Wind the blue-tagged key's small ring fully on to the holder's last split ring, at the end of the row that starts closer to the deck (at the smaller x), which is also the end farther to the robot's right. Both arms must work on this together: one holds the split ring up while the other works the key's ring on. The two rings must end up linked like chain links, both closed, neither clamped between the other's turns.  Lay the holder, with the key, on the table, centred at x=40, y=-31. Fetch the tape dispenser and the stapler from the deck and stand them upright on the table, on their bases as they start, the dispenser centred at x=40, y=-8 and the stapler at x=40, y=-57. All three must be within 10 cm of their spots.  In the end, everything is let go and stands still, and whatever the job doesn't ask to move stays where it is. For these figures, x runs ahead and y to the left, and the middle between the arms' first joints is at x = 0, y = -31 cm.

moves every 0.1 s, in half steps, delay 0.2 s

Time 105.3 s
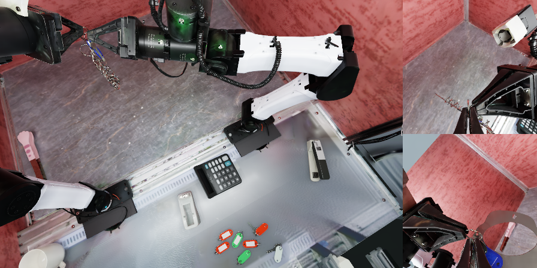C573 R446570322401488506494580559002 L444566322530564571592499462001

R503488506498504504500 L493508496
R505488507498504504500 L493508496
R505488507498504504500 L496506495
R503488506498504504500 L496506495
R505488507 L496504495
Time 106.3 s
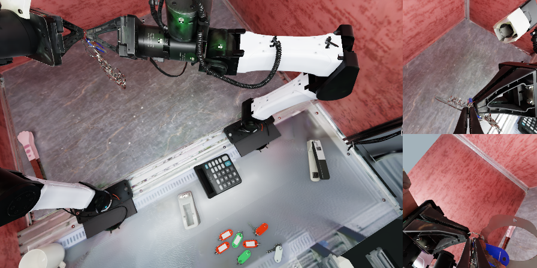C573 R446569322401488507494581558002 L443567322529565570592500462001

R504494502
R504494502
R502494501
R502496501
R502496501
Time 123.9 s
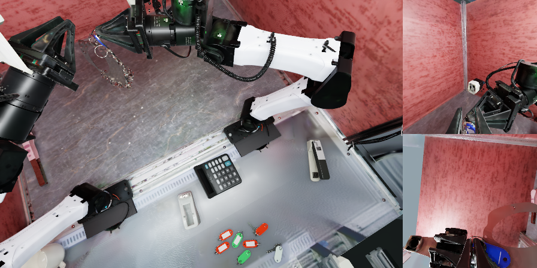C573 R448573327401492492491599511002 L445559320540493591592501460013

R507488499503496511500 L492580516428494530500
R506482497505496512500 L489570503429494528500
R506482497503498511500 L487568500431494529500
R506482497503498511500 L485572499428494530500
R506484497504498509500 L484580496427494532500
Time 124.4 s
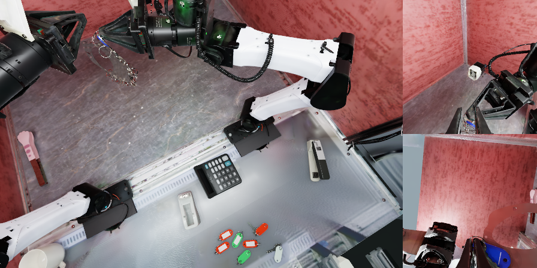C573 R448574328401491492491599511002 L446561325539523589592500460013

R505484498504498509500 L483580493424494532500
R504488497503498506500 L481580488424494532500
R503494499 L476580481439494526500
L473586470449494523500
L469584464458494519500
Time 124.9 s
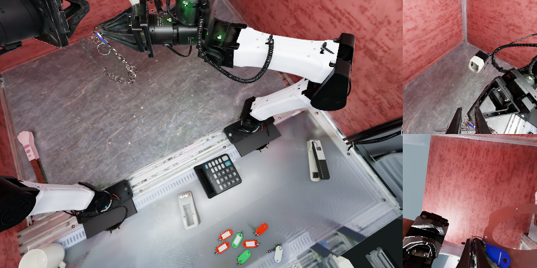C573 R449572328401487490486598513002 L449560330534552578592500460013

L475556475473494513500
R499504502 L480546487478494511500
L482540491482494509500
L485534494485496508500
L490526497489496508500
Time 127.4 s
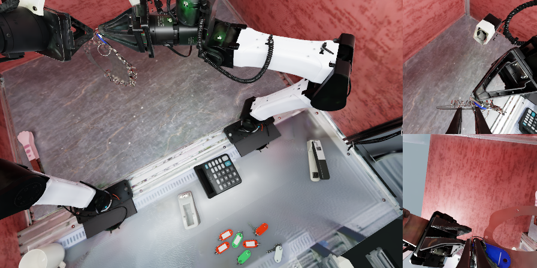C573 R449573328401487489486598512002 L445570325528568568592500462013

R501498498500514500500 L504502497
R502498496500526500500 L505502494
R505498496500540500500 L505504494
R510498498499548502500 L505502491
R512496502501548503500 L503504490
R514500512501548503500 L500504491
R512500515501540503500 L499506493
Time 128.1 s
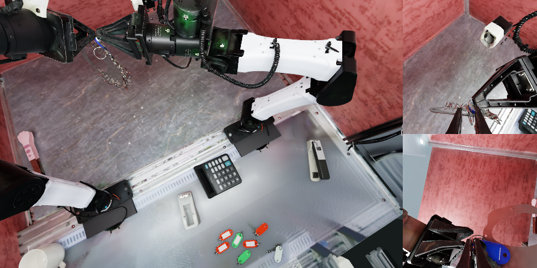C573 R448572325401488508490598515002 L445570324528568568592500461013

R512500515501532503500 L500508496
R512498515501524503500 L500508496
R511498513498516504500 L499506493
R509498509498510504500 L499504488
R509496505500506504500 L499506488
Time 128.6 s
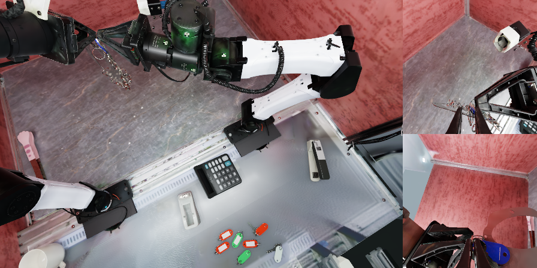C573 R449573326403489523493598518002 L445571325528567569592501462013

R506498501 L499504488
R505498498 L498502490
R501502494 L497500492
R498508495 L498498495
R496512495 L497498496
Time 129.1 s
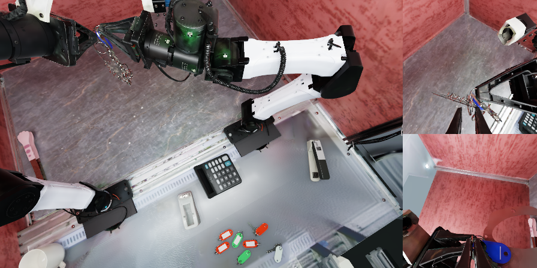C573 R450571327405486528491598518002 L446572324528568568592500462013

R496512498
R498510499
R498510499 L497496501
R497508501
R498506499
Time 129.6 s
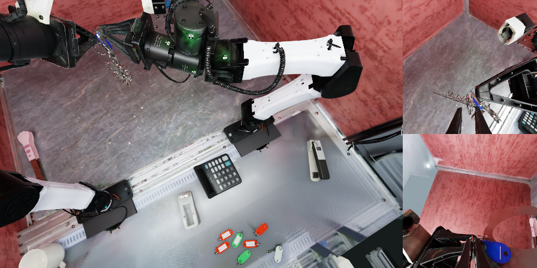C573 R450571327405486527490598518002 L445572323528568567592500462013

R498506499
R498506499
R497506501
R498506499
R498506499
R498506499
R498504499
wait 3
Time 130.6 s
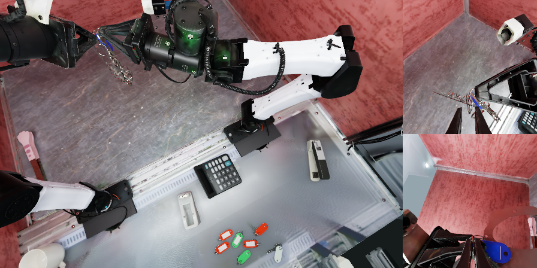C573 R450572327405487527491598518002 L445572323528568567592500462013

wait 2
L504494502
L507492504
L508498506
L509518514495500502500
L510530516491500504500
L510528516491500504500
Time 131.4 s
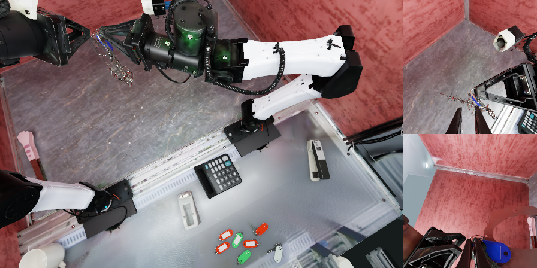C573 R450572327405487527492598518002 L445568322529565571592500462013

L510524515492500503495
L509522514492500503495
L509522514494500503495
L510520512494500503495
L506518510495500502500
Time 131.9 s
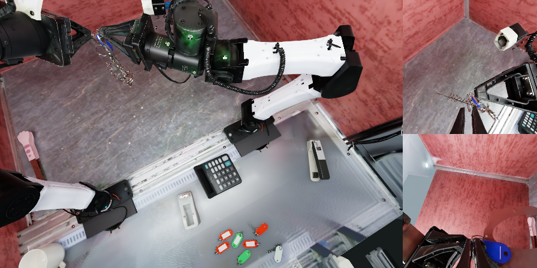C573 R450572327405487527492598518002 L445569323529566569592500462004

L505514507
L503510504
R500496500 L503504504
R500494500 L503504504
R501492498
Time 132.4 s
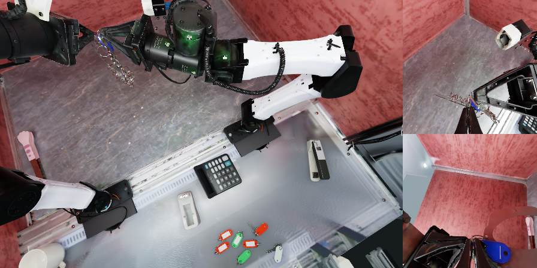C573 R450573327405488528493598518002 L446571324527568568593501462000

R501492498
R501492498
R501492498
R501492498
R501492498
R503492499
R501492498
R501492498
R501492498
R501492498
R501494498
R501494498
R502494496
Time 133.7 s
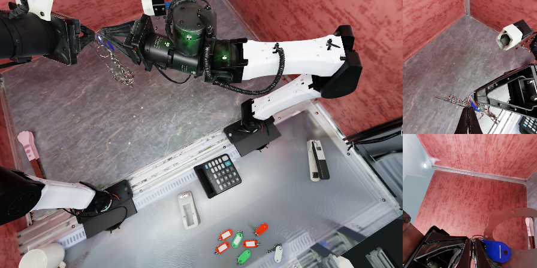C573 R450573327405488528493598518002 L446571324527567569593501462000

R500494496
R500496496
R500496496
R501496498
R502496496
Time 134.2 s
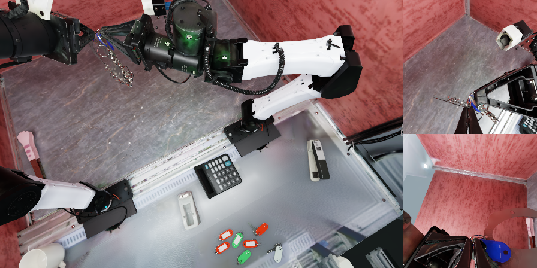C573 R450573327405488528493598518002 L446571324527567569593501462000

R500496496
R501496498
R501496498
R501496498
R501496498
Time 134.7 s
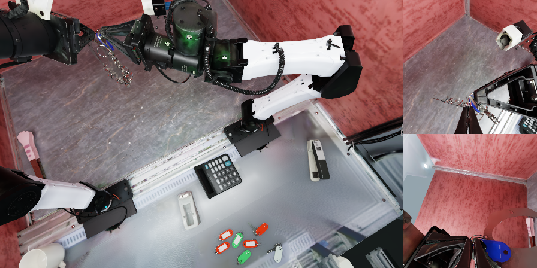C573 R450573327405488528493598518002 L446571324527567569593501462000

R501496498
R501496498
hold
R501496498
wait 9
L501502498497500501508
L501502498497500501508
L501502498499500502508
L498502499
R503500504 L496502500
R501502507 L495502502
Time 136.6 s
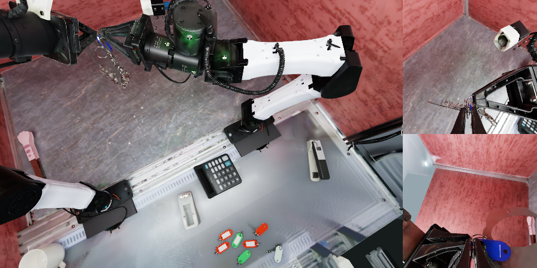C573 R450572326404487525491598518002 L447571324529568568592499461006

R502502505 L495502502
R502500505 L495502502
R501502507 L495502502
R502502505 L496502500
R502502505
R502502505
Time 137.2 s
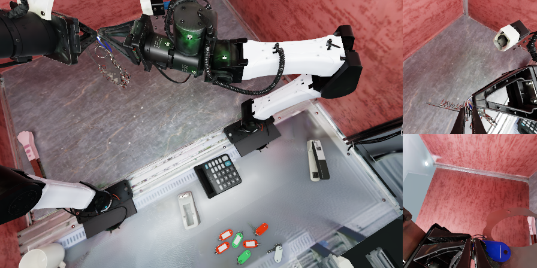C573 R450572326404487526492598518002 L447571324529568568592500461006

R502502505
R500502504
R500500504
R501502503
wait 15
L499500497
L497502496
L497502496
L497502496
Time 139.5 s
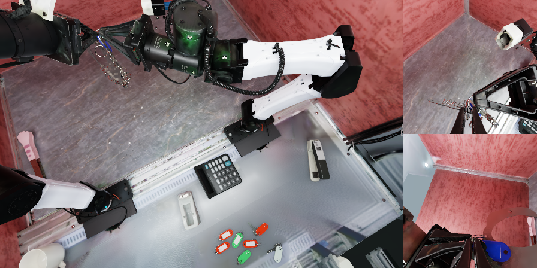C573 R450573326404487527492598518002 L446572324528568568592501462006

hold
hold
hold
hold
hold
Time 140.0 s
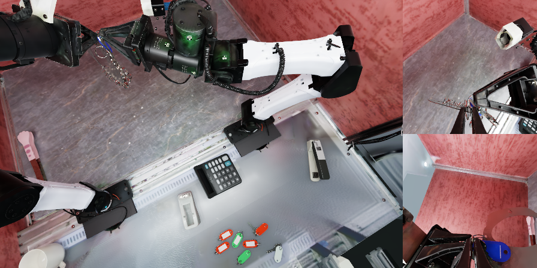C573 R450573326404488526492598518002 L446572324528568568592501462006

hold
R501496503
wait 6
L501498498500500500495
L500498500501500498495
hold
hold
hold
L502500501500500500505
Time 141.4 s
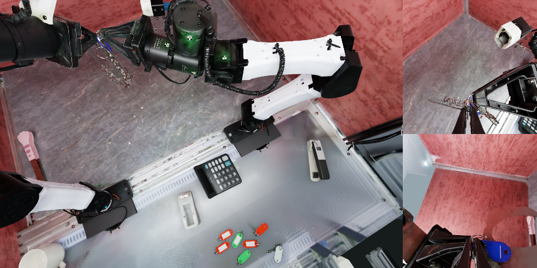C573 R450573326404488526492598518002 L446572324528568568592500461004

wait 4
L498498499500500500508
L497496496
L497492494
L497492489
L495492488
R499510502 L494498490
R498512504 L494500490
R499514506 L495504493
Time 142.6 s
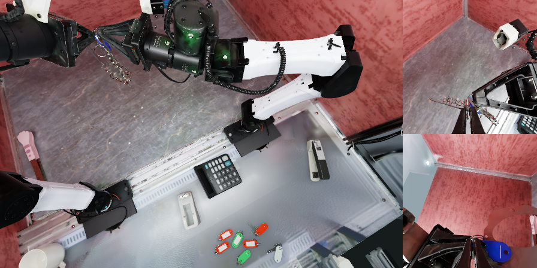C573 R450571325404485524490598518002 L446570323530566569592500461004

R499516506498504495500 L494504495
R499516506498504495500 L494506495
R499516506498504495500 L494506495
R499516506498504495500 L494506495
R499516506500504496500 L495504497
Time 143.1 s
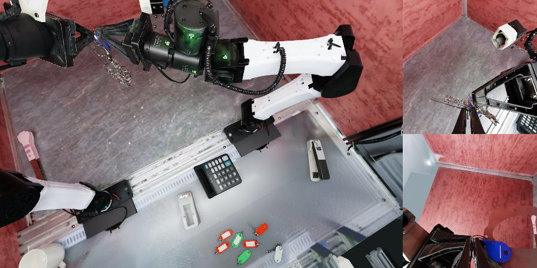C573 R450570325404485524489598518002 L446570322530566569592500461004

R499516506 L495502497
R498514508 L495502497
R499514506 L495502497
R499514506 L496502498
R499512506
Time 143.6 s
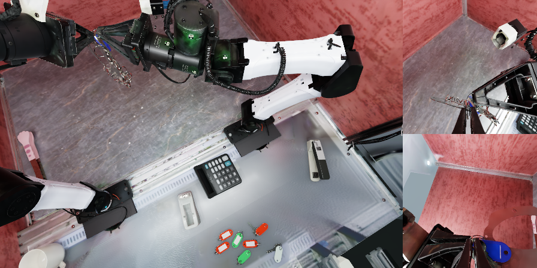C573 R450571325404486524490598518002 L446570322529567568592500461004

R500506504
R500506504 L497498501
R500506504 L497498501
R500506504 L497496501
R500506504 L497498501
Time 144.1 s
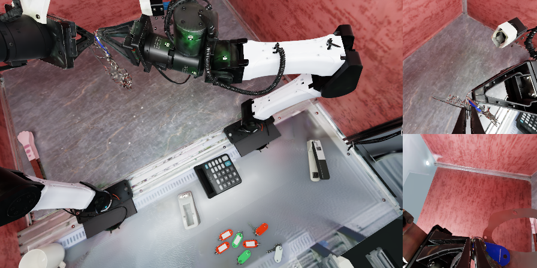C573 R450572325404486525490598517002 L446571322529568567592500461004

R500504504 L497498501
R500504504 L497498501
R500504504 L497498501
R500504504
R500504504
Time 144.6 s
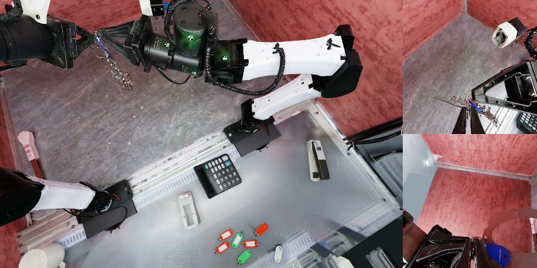C573 R450572325404486525490598517002 L446571322529568567592500461004

R500504504
R500502504 L497498501
R500502504 L497496501
L497496501
L496496498
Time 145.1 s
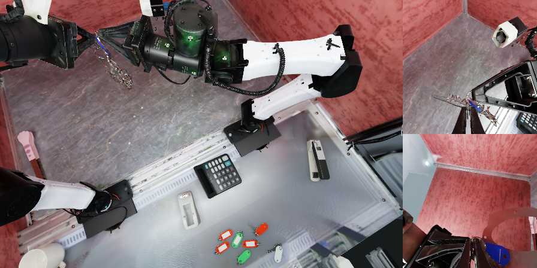C573 R450572325404486525491598518002 L446571322529568567592500461004

L498496499
L498496499
L496496498
L498496499
L498496499
L498496499
R499500502498496499500 L496494498515498492504
R499498502498492499500 L496494498530498486500
R498492499497488501500 L497484496544500480500
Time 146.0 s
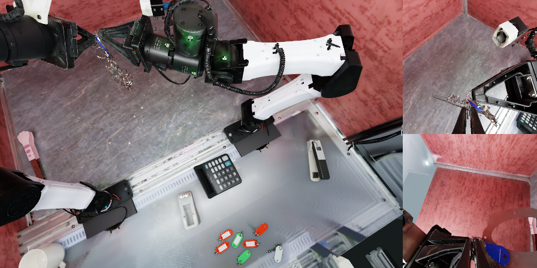C573 R450573326404487526492598518002 L446572322528568568592500461004

R501476498496486507500 L500468496552500478500
R505468503495486509500 L502458501556500475500
R506466505494488511500 L503456504558500476500
R506464505493486510500 L504454505559500474500
R507460504492486511500 L504452505560500475500
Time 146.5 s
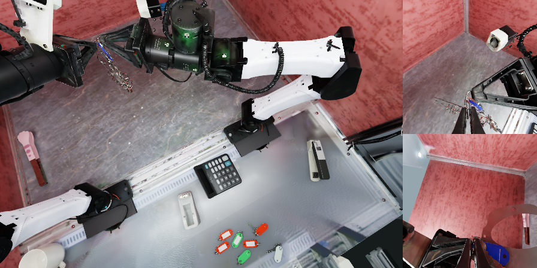C573 R449576325402492517496598519002 L445575321534546582592500462004

R507456504491486513500 L504446505563500474500
R508452502493486514500 L504442502563502474500
R506450501493486514500 L504438500565502475500
R507448499493486514500 L503436499566502474500
R505446498493484514500 L503432499568502475500
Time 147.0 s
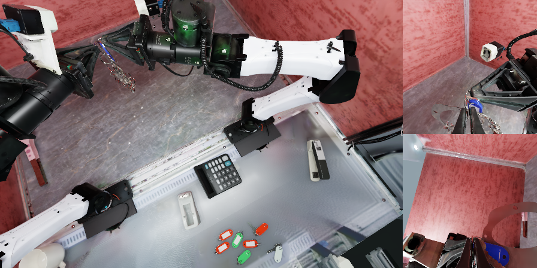C573 R449577326401494511496598517002 L445577321537521591593499462004

R505444496492484516500 L502430496570502474500
R504444493493482517500 L501426494570500474500
R503444490493480517500 L498424490573500473500
R502444488496478516500 L498422487573502473500
R502442483496476516500 L498420483576502472500
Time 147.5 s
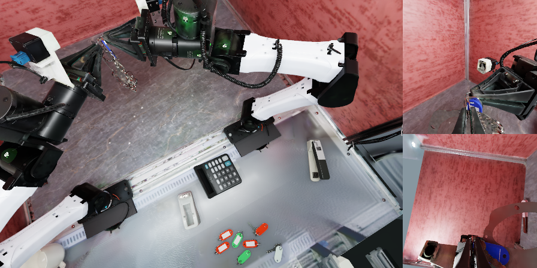C573 R449577328400495506496599514002 L446578323537487592593499463004

R501442480496474516500 L497420480577502470500
R499446477496472516500 L496420478578502471500
R497450471496470516500 L493420471580502472500
R496452464497468514500 L492422464580504472500
R496456457498468512500 L491426457568504477500
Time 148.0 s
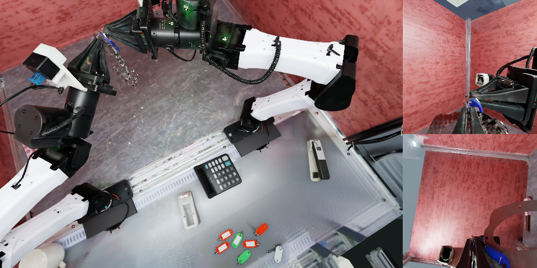C573 R450575332400493503493599511002 L447576326532457584593498464003

R496462452499468511500 L490428450554506483500
R495466450499470511500 L491434448542506488500
R495472454498472508500 L491442452536504492500
R493480458497476505500 L491448457531504492500
R495486461498478504500 L491452461529504493500
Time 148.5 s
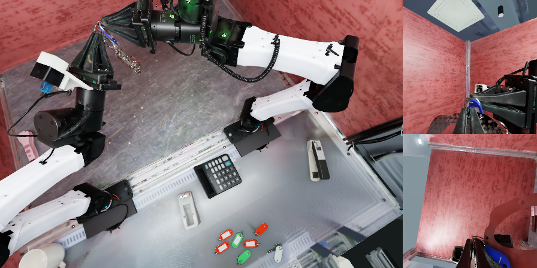C573 R450571331401489499489599511002 L447573326529442576593498463003

R496492469499482502500 L494460465526504493500
R498498474500486500500 L495466470523502494500
R498504483499490497500 L494470477519502494500
R498508487500494496500 L494476481514502496500
R496514491500496496500 L494482486509500496500
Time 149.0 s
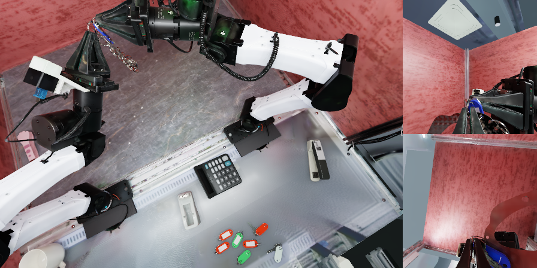C573 R450567329401485493484598510002 L446569323529435570593500462003

R496518495499498493500 L495486488506500497500
R496520500499498493500 L495488493
R495520502499500493500 L494490495
R495520502499500493500 L496490495
R496520503499500493500 L496492495
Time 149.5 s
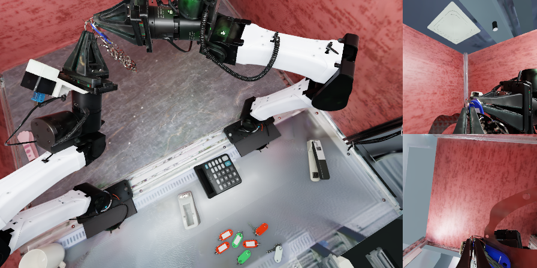C573 R450566327402484491483598509002 L446568322529433568592501461002

R496520503499500493500 L496492495
R495518504499502493500 L496494498
R495518504499502493500 L496494498
R495518504498502495500 L496494498
R495516504 L496494498
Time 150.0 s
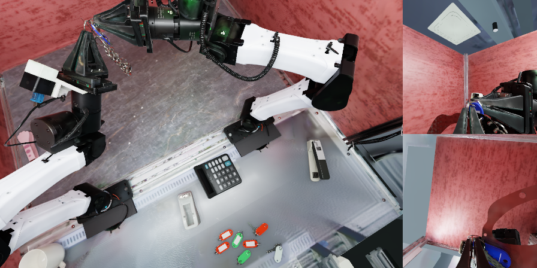C573 R450567327402484490483598509002 L446567322529432568592501462002

R495516504498502495500 L496494498501500498504
R495516504 L499494497
R496516503 L497494496
R496514503 L497494496
R497514501 L498494495
R497512501 L498494495
R497510501 L498494495
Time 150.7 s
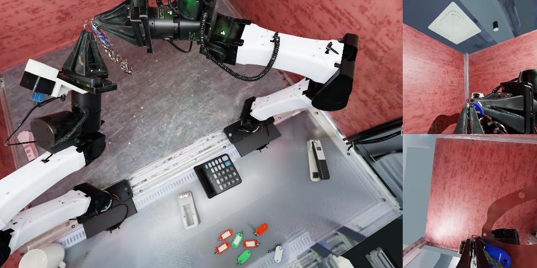C573 R450567327402485491484598509002 L446568322528433569593500462002

R498508499 L498492495
R498508499 L500492496
R498506499 L500492496
R498506499 L500492496
R498504499 L500492496
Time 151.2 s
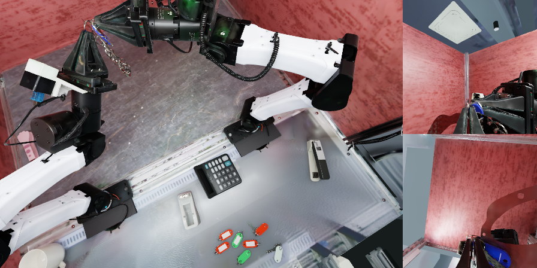C573 R450568328401485492484598509002 L446568322528433569593500462002

R498504499 L501492494
L501494494
L500494496
L500494496
R502492505 L501496498
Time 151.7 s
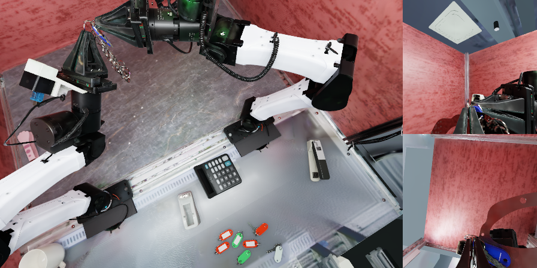C573 R449570327401488490487599509002 L446567322528433568592500462002

R502492505 L501496498
R502492505
R503492504
R503492504
R501492503
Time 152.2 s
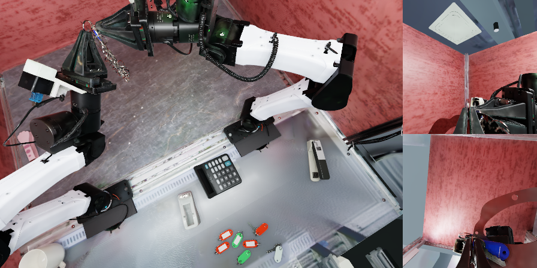C573 R449570326401488489487599509002 L446567322528433568592499462002

R502492501
R502492501
R501492503
R501494503
R501494503
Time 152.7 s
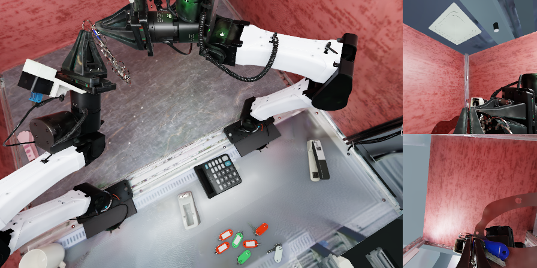C573 R449569326401487489486599509002 L446567322528432568592499462002

R501496503
R501496503
R501496503
R501496503
R502496501
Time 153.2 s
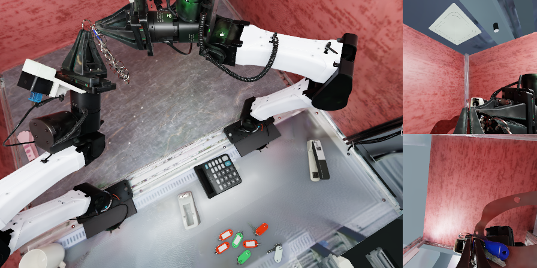C573 R449569326401487489486599509002 L446567322528432568592499462002

R501496503
R502496501
R502496501
hold
hold
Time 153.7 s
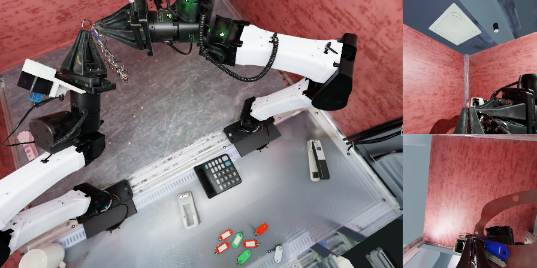C573 R449569326401487489486599509002 L446567322528432568592499462002

hold
hold
hold
hold
hold
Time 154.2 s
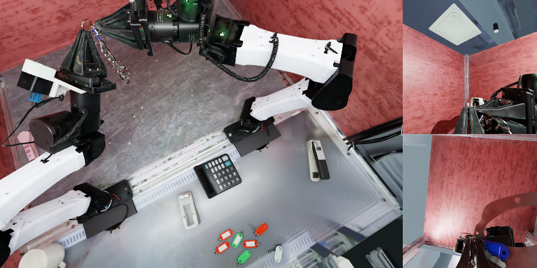C573 R449569326401487490486599509002 L446567322528432568592499462002

hold
hold
hold
hold
hold
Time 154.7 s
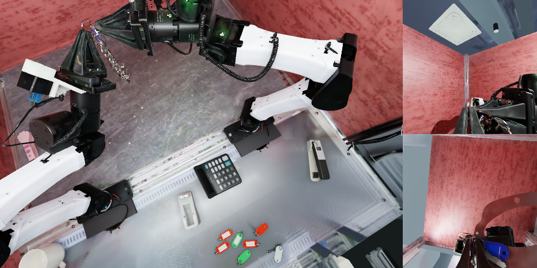C573 R449569326401487490486599509002 L446567322528432568592500462002

hold
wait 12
R497500496
R497498494
R495498493
R496498491
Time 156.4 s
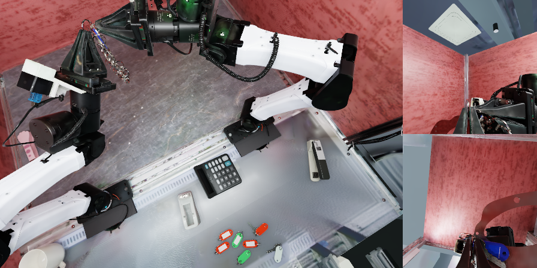C573 R449569326401487490486599509002 L446567321528432568592500462002

R495498493 L501504503
R495498493 L503506504
R497498494 L503506504497500501514
R497498494 L503506504497500501512
R497496494 L503510506496500503508
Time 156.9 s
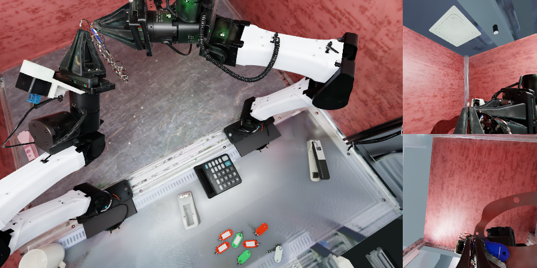C573 R449569326401487492487599508002 L445565321527430566592500462005

R500478487506494510500 L514542530482500509500
R504466484508492515500 L521560545475500514500
R506462485508492515500 L523560546473500513500
R505462487508492515500 L519556542476500512500
R504466488508494515500 L515544533482500509500
